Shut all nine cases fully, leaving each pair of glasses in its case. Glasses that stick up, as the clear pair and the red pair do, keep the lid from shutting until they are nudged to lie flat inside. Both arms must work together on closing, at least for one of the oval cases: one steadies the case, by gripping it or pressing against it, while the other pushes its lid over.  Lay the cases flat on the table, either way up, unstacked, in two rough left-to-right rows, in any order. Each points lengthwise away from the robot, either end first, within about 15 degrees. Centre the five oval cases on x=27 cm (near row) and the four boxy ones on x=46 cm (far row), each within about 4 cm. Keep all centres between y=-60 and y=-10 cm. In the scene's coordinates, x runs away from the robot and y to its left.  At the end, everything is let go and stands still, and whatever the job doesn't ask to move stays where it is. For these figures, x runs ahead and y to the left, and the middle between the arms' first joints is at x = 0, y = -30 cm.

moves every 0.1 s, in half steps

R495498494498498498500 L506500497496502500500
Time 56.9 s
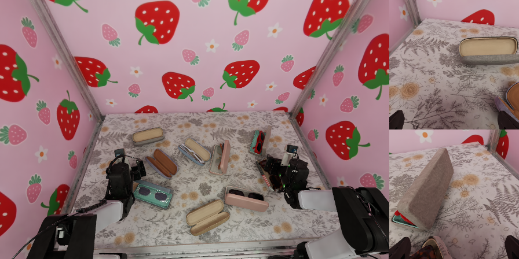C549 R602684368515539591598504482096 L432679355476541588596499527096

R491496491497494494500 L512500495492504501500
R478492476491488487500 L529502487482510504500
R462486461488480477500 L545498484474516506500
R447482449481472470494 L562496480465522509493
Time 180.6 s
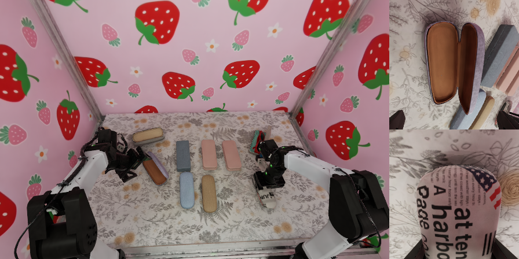C549 R580697336501600499599500513061 L450677349546582533565443551095

R496516480502516502500
R496522480500512502500
R498526482496508500500
R498532482494506501500
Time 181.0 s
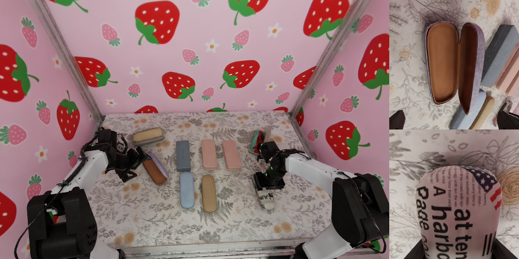C549 R580698335500600502600500509061 L450677349546582533565443551095

R498532482494506501500
R498530480492506499500
R500530480492506499500
R500530480492506499521
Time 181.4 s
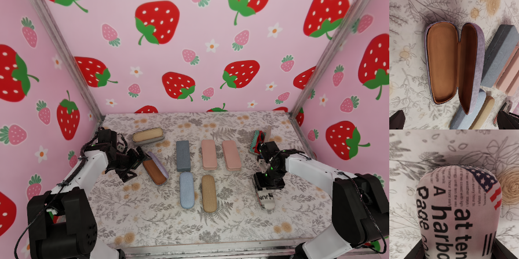C549 R580698335500600502600500509064 L450677349546582533565443551095

R500530480492506501521
R500518482492504501513
R497492494
R496486500
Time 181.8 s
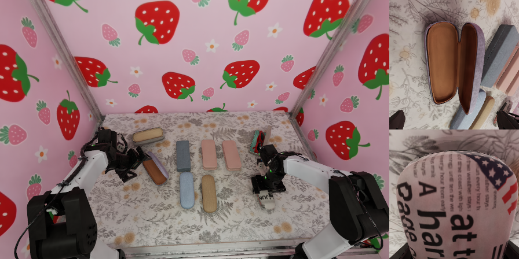C549 R580701333501600499600499507081 L450677349546582533565443551095

R496488500
R496488500
R496488500
R496488500
R496488500
R496488502
R496488502
R498490502
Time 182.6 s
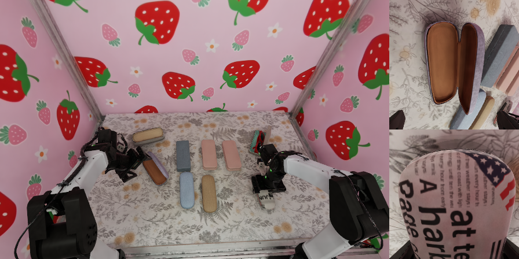C549 R580701333501600498600500507081 L450677349546582533565443551095

R498492502
R498494502
hold
hold
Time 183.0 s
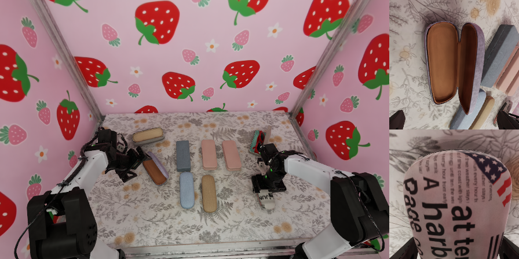C549 R580700333500600499600500507081 L450677349546582533565443551095

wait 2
R500494500 L504506502
R500486500 L507512505
R500466502 L515530513
R500450502 L524548518
R505434514501504494500 L534564521
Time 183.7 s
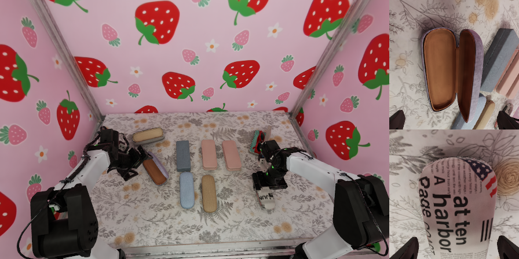C549 R580694335500600501600500506081 L452680351546582534565443550095

R510428521503506490500 L540574518
R511450513499506490500 L527554512
R520458520498510482500 L519544510
R527462528500514478500 L517536510
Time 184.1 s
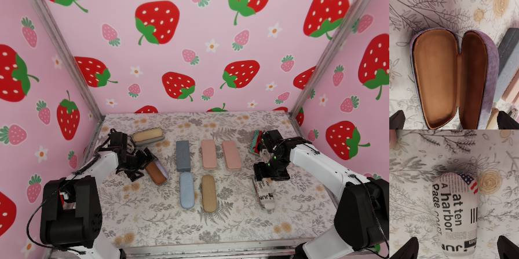C549 R579683340502600505600498503081 L455687354546582534565443550095

R526462540502514476500 L519538508
R529468550501516472500 L518540500
R533474553499518470500 L516538497
R533480549499518472500 L511532493
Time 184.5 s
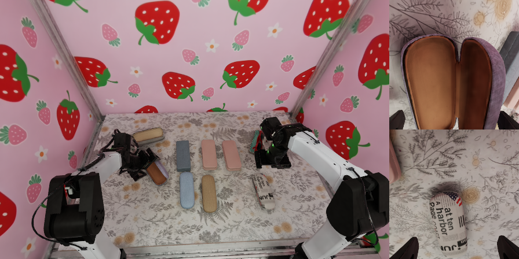C549 R581674350511599510599489495081 L457690356546582535565443550095

R535486555501518470507 L509530489
R538490561503520468507 L505528488
R533502549502516474500 L505526486
R535510555504516474500 L503526484494500499485
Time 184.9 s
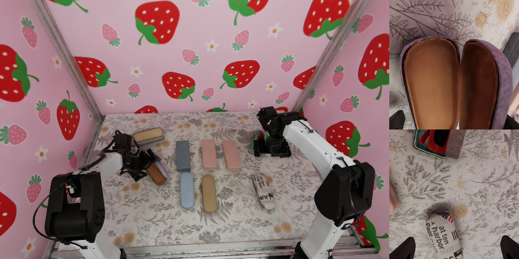C549 R584670360522597513597480486087 L457692357546582535565442549092

R538514561503516472500 L500528482494500499485
R540514581507518469505 L498528480494500499481
R542518589509520469505 L498530476494500499489
R548518586509522469505 L498528476492500499485
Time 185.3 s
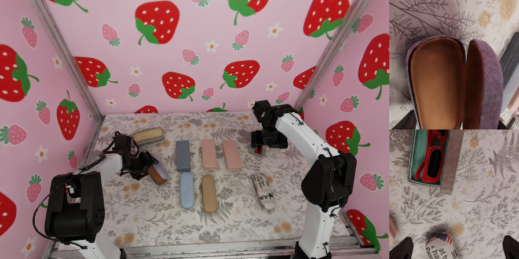C549 R586669371531594517594473480092 L457692356546582535565442550071

R548516586511522467500 L498524478494502499490
R550516582511522469500 L498518478494502501490
R551516576509520469500 L498512478494502499495
R547518558505518471500 L494504474494502499505
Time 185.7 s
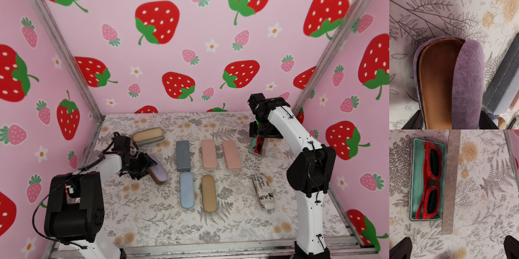C549 R589669387542588522588466468094 L456693356546582535565442550058

R544520542504514476500 L489494471494502499508
R536522519498510480500 L487478469494502501518
R531520507497508484500 L487462469494504503514
R529520505497506486500 L494454476491504511513
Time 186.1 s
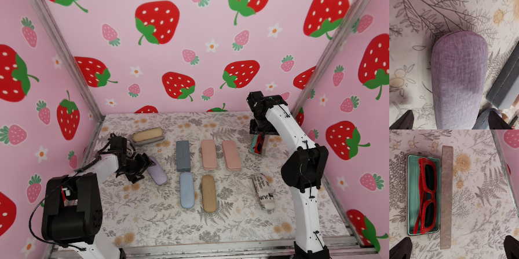C549 R591668390547585523586462464094 L453692353545584532565445552079

R527524506495506488500 L499456486486504521507
R525526506495506488500 L507474493477502532500
R525526506495506488500 L517496490469502539500
R520524502495504490500 L519516488462500542500
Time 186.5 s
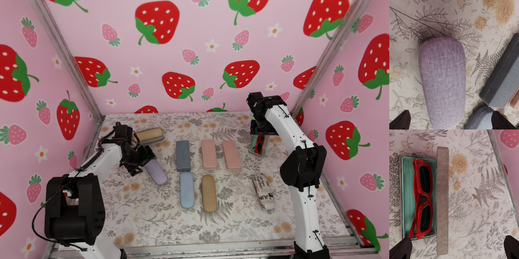C549 R593670390550584521584459463094 L455684356533590527574457552084

R512514501497502494500 L510532481458494542500
R506504501 L500532476461492536500
L496524474465492533500
R500504500 L496518478469492531500
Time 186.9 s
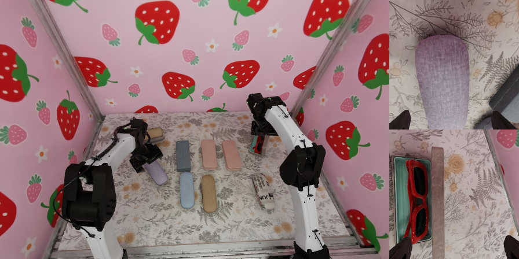C549 R594671390552583520582457463094 L457687357518597514579478557084

R498504500 L498518482471494531500
L502518480471494529500
L500518476472494527500
L496514474478494520500
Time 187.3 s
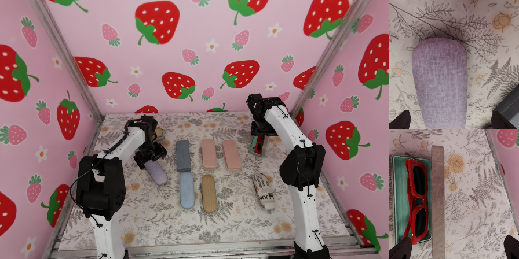C549 R594671390552583520582457463094 L459688359506600505581492559084

L493512470481494514500
L491510473487496509500
L494508476489496507500
L496510480491496507500
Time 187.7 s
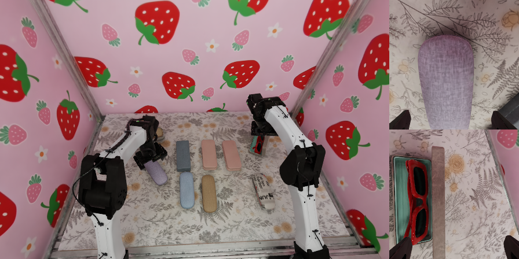C549 R594671390552583520582457463094 L458688357503600503580496560084

L498510480490496505500
L499508484492498505500
L501508488494500503500
L499506492
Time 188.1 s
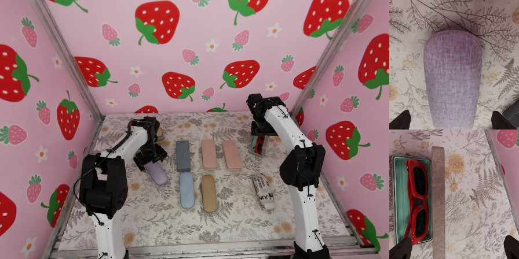C549 R594671390552583520582457463094 L458689356501600500580499561084

L500504496
L500504496
L500504498
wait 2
L500504498
hold
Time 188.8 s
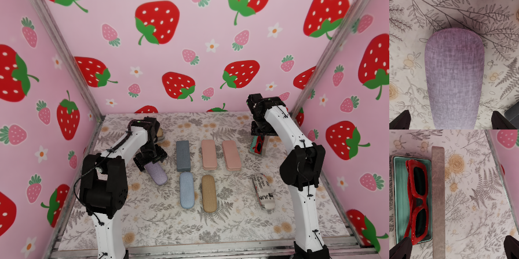C549 R594671390552583520582457463094 L458689355501600499580500561084

hold
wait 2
L502506502
L502514502
L502532502500498500500
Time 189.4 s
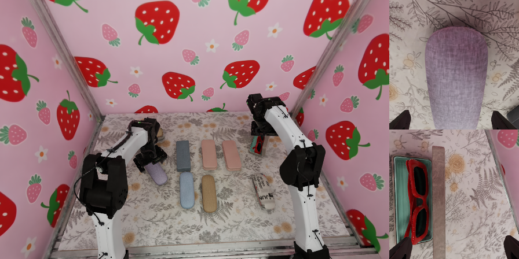C549 R594671390552583520583457463094 L458691355501600498580501561084

L504548504
L505554508
L505550510
L505532516508498499500
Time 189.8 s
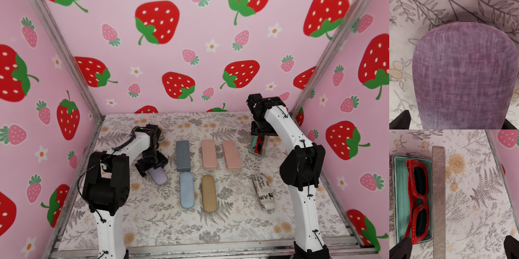C549 R594671390552583520583457463094 L458699353500600495579503561084

L505516516508498499500
L505504516508498499500
L503500514506498499500
L503500508504498500460
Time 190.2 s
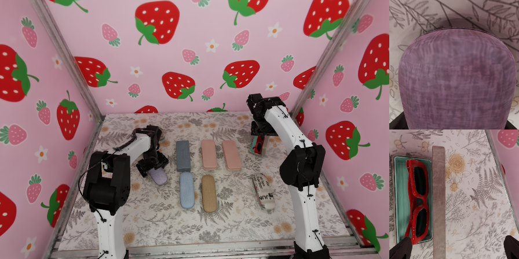C549 R594671390552583520583457463094 L458701354501600498579501561075

L503498506502498500460
L500498504502498500473
L500498504502498500477
L500498504502500500477
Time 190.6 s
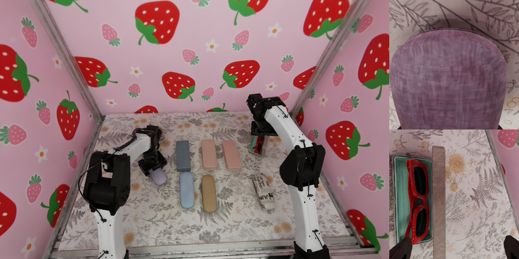C549 R594671390552583520583457463094 L458701355501600498579501561063

L500498504502500500477
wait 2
L500492504
L500486504
L504470498500502500490
L505454493500506500490
L514446477502516500490
L521440462502526500490
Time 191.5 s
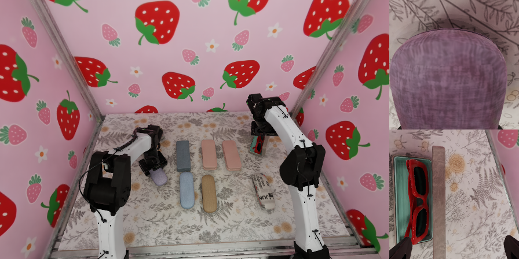C549 R594671390552583520583457463094 L460699353500600497580502559063

L529446439504540500490
L533456421504550498490
L532468415502554498490
L535476422504556498490
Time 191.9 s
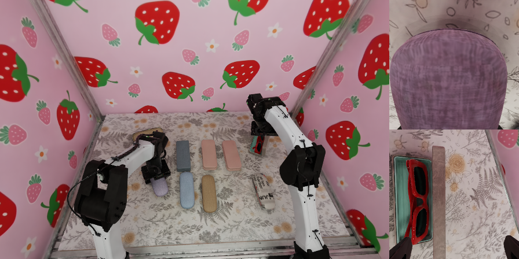C549 R594671390552583520583457463094 L465696340499600495591503540063

L536480434508556497490
L535484441510552495490
L523484462510540495490
L516494478510530495490
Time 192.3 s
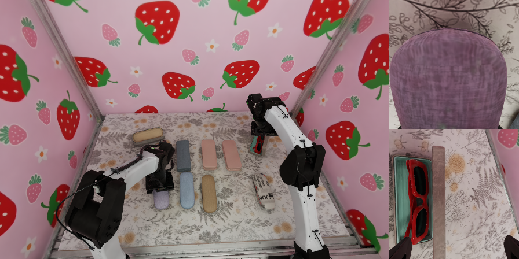C549 R594671390552583520583457463094 L469696329499600495598502518063

L513502489508524495490
L513506487508520495490
L512506495508516495490
L508502503508512495490
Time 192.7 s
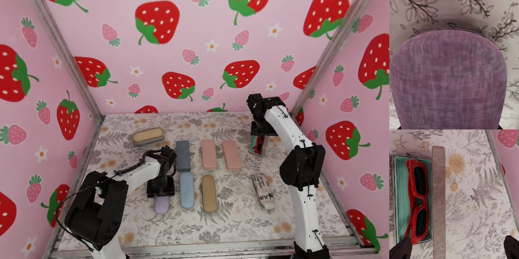C549 R594671390552583520583457463094 L470700326499600494599502511063

L507500509510508495490
L507498507508506495490
L505498506506506497490
L505500506506506497490
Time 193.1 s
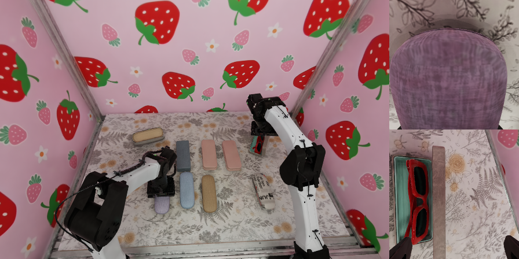C549 R594671390552583520583457463094 L471701326499600496599501510063

L505500506506506497490
L505498506506506495490
L505498506504504496519
L503498506504504496519
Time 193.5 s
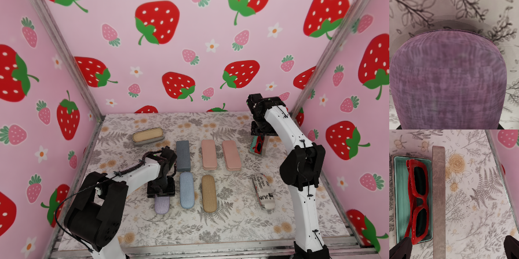C549 R594671390552583520583457463094 L471701327499600497600501510072

L503490506504504496516
L500480500
L500480498
L500480498
